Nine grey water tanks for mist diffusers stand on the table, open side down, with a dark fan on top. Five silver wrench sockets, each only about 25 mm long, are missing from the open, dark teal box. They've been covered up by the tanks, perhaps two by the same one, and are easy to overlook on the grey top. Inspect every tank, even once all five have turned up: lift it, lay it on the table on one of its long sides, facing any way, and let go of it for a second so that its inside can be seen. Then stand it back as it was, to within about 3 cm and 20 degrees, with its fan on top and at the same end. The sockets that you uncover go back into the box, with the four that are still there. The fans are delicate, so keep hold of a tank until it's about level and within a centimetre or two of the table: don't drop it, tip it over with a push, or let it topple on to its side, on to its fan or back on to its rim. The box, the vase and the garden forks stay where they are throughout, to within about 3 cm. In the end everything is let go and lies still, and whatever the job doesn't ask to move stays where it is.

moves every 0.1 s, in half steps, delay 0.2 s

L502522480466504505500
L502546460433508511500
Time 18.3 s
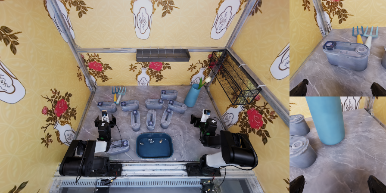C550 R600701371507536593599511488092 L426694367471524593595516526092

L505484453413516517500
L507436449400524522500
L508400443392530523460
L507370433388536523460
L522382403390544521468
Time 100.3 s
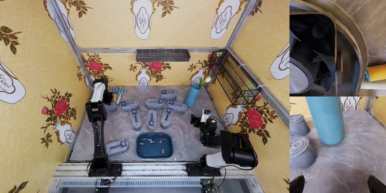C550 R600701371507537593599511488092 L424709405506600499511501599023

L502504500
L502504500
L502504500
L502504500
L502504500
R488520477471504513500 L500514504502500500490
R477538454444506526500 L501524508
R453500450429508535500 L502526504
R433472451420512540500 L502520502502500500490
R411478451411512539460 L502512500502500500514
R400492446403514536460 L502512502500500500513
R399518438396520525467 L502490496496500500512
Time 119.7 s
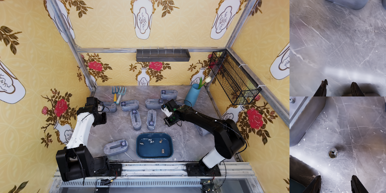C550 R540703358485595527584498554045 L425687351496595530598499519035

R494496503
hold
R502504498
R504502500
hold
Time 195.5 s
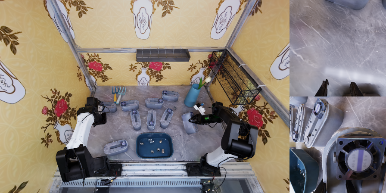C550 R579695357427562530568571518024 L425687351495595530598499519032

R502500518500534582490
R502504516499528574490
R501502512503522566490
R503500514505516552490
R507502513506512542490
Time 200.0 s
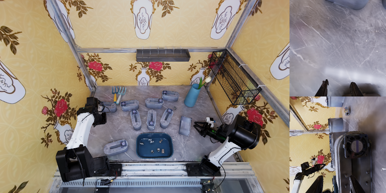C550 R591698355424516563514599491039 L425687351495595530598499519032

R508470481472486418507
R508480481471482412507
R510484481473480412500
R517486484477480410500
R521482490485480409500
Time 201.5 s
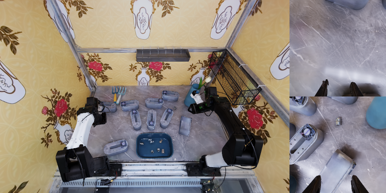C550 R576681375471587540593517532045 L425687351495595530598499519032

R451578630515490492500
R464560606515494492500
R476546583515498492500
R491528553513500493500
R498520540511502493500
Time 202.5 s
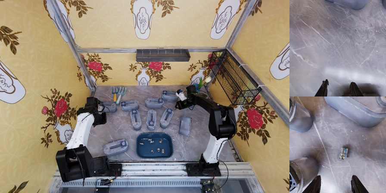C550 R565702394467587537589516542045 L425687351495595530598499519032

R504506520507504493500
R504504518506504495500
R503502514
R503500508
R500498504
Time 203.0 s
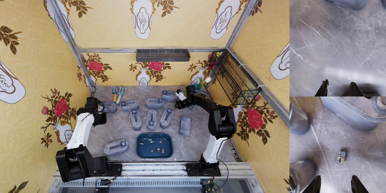C550 R566703396470587539590512542045 L425687351495595530598499519032

R500496502
hold
hold
hold
hold
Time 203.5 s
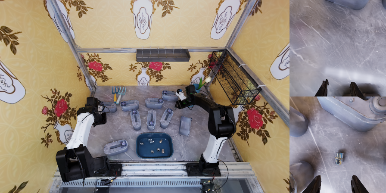C550 R566703397471587540591512541045 L425687351495595530598499519032

hold
R497516514502508500500
R495532529506516501500
R491554533506518501500
R491570529502518500500
R495572515498512500500
R497566506498506498500
R500552500
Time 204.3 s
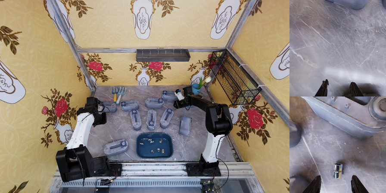C550 R564711402473586544593512534045 L425687351495595530598499519032

R500546500
R500540496498502498500
R499540492
R501532490
R503526488
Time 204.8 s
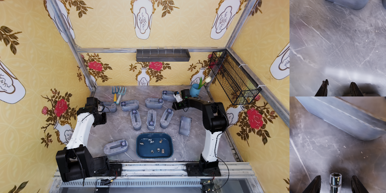C550 R563717404474586544594512533045 L425687351495595530598499519032

R503520490496500498460
R505520487494500499460
R505520487494500499474
R505520487494500499484
R505520487494500499484
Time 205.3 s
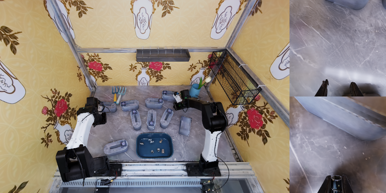C550 R563718404474586545594512533017 L425687351495595530598499519032

R505518487494500499484
R506502475488500497490
R506484463481500496490
R508438461481500496490
R506390461481500496490
R489342455492492497490
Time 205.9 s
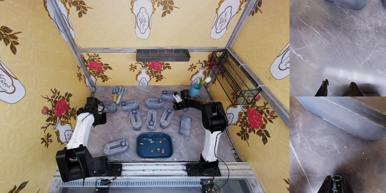C550 R563718402474588541594512532017 L425687351495595530598499519032

R470300457508484497490
R436322424516464496490
R410366388516448494490
R399426355509434491490
R399466339501428488490
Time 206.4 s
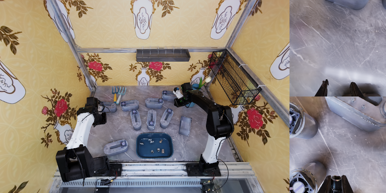C550 R556693391472589537589510544017 L425687351495595530598499519032

R403476339501422488490
R404470345505416489490
R404464349507412493490
R405460355510410495490
R406470361510410497490
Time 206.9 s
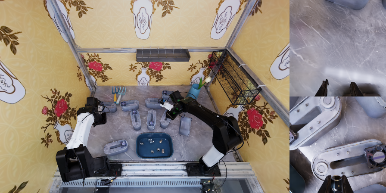C550 R535693359467593518557505582017 L425687351495595530598499519032

R408480365510412499490
R408504367510412503490
R407520371511412505490
R407546377509418507490
R406566387507424507490
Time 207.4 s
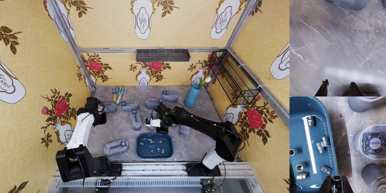C550 R516696330467594500502501600017 L425687351495595530598499519032

R422574405503438506490
R434566422503452508490
R453544456501472510490
R468530479501484512490
R483518494499494510490
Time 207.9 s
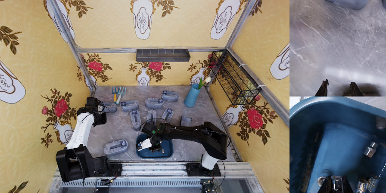C550 R505714310473596488464501593017 L425687351495595530598499519032

R491512495499496506490
R491498495499496506490
R493496495498496504490
R497496492
R497496492
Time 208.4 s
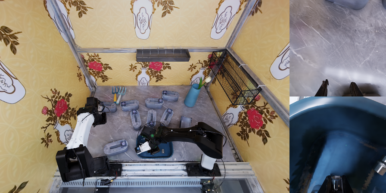C550 R504717310471595488462500593017 L425687351495595530598499519032

R499496492
R499496492
R499496492
R499496492
R499496494
R500496496
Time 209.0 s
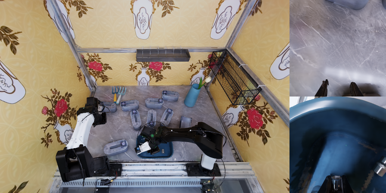C550 R504717310471595488461500592017 L425687351495595530598499519032

R500496498
R500496500
R500496500
R500496500
R500496500
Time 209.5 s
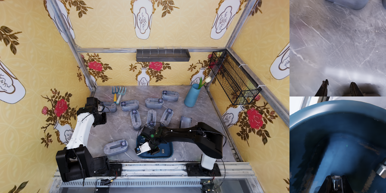C550 R504717309471595486461501592017 L425687351495595530598499519032

R500496502
R500496502
R500496500
R498496502
R498496502
R498496502
R498496502
R498496502
R498496502
R498496502
R498496502500500502516
R498496502500500502516
R498496502500500502514
R498496502
R498496502
R498496502
R510478497498502498500
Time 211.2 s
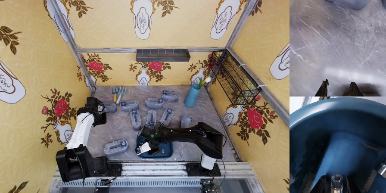C550 R504717309471595486461501592031 L425687351495595530598499519032

R521460492493504493500
R542432498485514493500
R555410507479526496500
R579400524466548501500
R594396531456562504500
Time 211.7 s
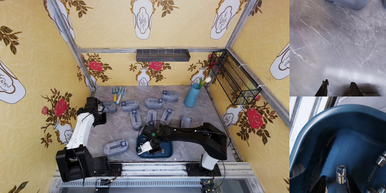C550 R508708309471594484464505593031 L425687351495595530598499519032

R594408535450570507508
R587420529447572509508
R577436526447570513505
R571446529449570517500
R567456531452570521500
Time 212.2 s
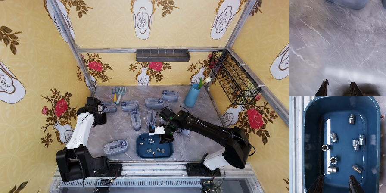C550 R525689320454586480507526596038 L425687351495595530598499519032

R567468531454570525500
R567482529452570527500
R566490532455570531500
R564494536457570534500
R564494538462568538500
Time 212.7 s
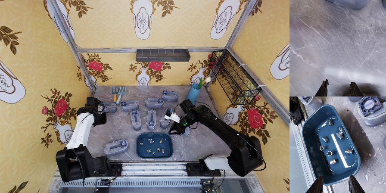C550 R541681332433574491545550574039 L425687351495595530598499519032

R565492542466568542500
R565490546468566543500
R571490547473566547500
R575490549477566551500
R583492550479564554500
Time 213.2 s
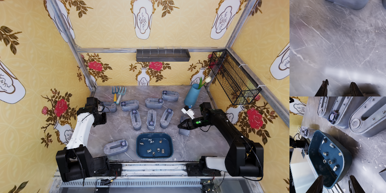C550 R560680343418555518557576531039 L425687351495595530598499519032

R588490551484562556500
R604496558492560557500
R617506563498558559500
R604552554502546556500
R583596544505534554500
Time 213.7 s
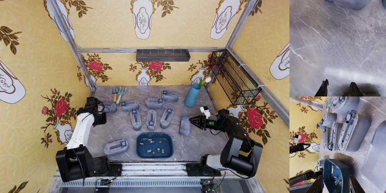C550 R580680352420533550541591504039 L425687351495595530598499519032

R539616524500516542500
R507612511499504530500
R491576511504496516500
R483558508503494508500
R478538504501492506500
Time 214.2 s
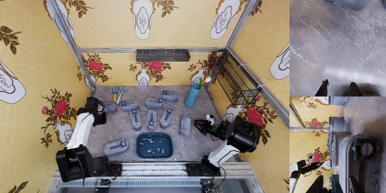C550 R590701357422516560516599494039 L425687351495595530598499519032

R480530500499494508500
R486522497497496508500
R490516497497498508500
R491510495495498509500
R489510495495498509500
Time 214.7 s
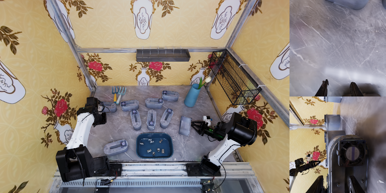C550 R588705358420515558516599496039 L425687351495595530598499519032

R489510493495498509500
R489510495495498509500
R491508495495498507500
R493504495
R498502496
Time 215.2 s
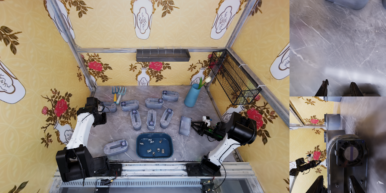C550 R587707357419514557514599495039 L425687351495595530598499519032

hold
hold
hold
hold
hold
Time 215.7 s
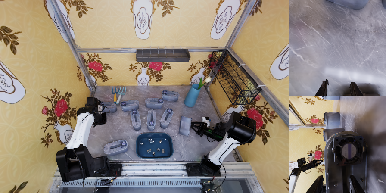C550 R587707357419514557512599494039 L425687351495595530598499519032

hold
R486498501502494500500 L514486503492516501500
R472498499502490500500 L528470503486530501500
R457498496500484500500 L551438523482556502500
R451498495500482500500 L566416538478574504500
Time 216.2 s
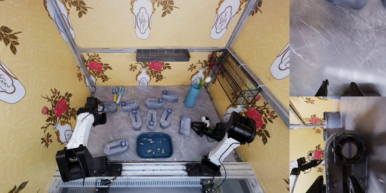C550 R585707357418514555513599494039 L426685351496596528599500515032

R455498494500482500500 L573404547478586504509
R459498496500484500500 L575406545476592504509
R472496503500488500500 L573414545484592506505
R481496510500490500500 L571418549491592507500
R493498511 L574472553491592507500
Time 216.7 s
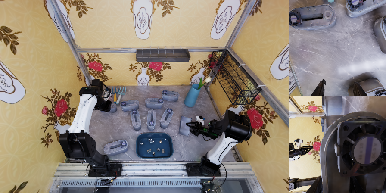C550 R575707355411514544513599496039 L438664367504597525594504467041

R499498510 L576524559489594507500
R500500502500500500461 L578582556481594506500
R500500500500500500461 L579608562478594504500
R497486492491498493476 L581616570484594502500
R494470482483496488476 L586618574490592499500
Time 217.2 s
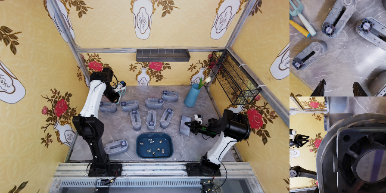C550 R574706357410512542512599497025 L451667381511598514563504422041

R496444478490488463476 L586614576494582497500
R500424478500478438490 L584610576497570494500
R504418481510468423490 L566592558499548494500
R506428479512462418490 L546576538499528494500
R506446483508456421490 L527550511497516494500
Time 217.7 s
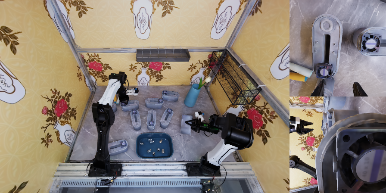C550 R574692357414537534540592503024 L466691397514599503520500402041

R507458489506452423490 L520538500496510496500
R508468503508446425490 L515534490492506497500
R509474513511442427490 L513526489492504497500
R512490523511440429490 L511520491494504497500
R515502527509440431490 L511520491494504497500
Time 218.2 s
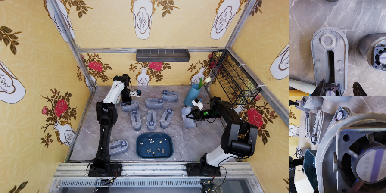C550 R572682361428567517569567529024 L467695399515599503517500401041

R515506531511438433490 L511518491494504497500
R518506536513438432490 L511514489494504497500
R518506540513436432490 L509512491494504497500
R520504542513436432490 L507510493494502499500
R519502550513434432490 L505510493
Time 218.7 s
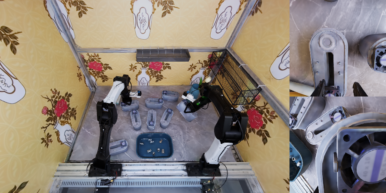C550 R569682371458591500567531567024 L468696398516599502516499401041

R520500554511436433490 L504508496
R510500577516442440490 L502504498
R502500596521448446490
R497544607516468464490
R493586607512486479490 L500494502
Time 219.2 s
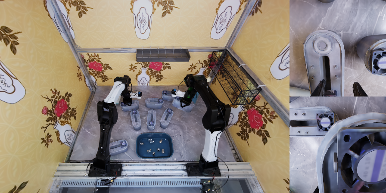C550 R566683384487599500543505590024 L468698397516599499515496401041

R503612570505498487490 L500496502
R511616547507502491490
R512586521509502493490
R512560517512502495490
R510528523516502494490
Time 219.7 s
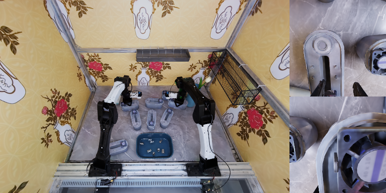C550 R564706393495600495536506593024 L468698398516599499515497401041

R508512523516502496490
R510506517514502495490
R513506509507504493490
R513504509507504493490
R513502509505504493490
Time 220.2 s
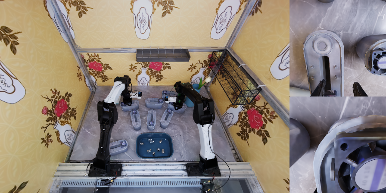C550 R564712393494600497536505593024 L468698398516599499515497401041

R513502507505504493514
R513502507505504493511
R513502509505504493510
R513500509505504493500
R513500507505504493500
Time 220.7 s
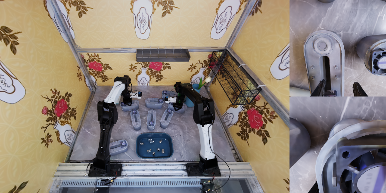C550 R564713393494600497536505593034 L468698398516599500515497401041

R511500507506504495500
R512478497499504494500
R513454487493502495500
R509426493498506496500
R504406500502508500500
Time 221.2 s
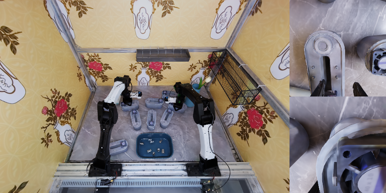C550 R565712393498600498537503593034 L468698398516599500515497401041

R512396477509532505500
R523392449515554507500
R536396420519572510500
R540396420527584513500
R539422424530588517500
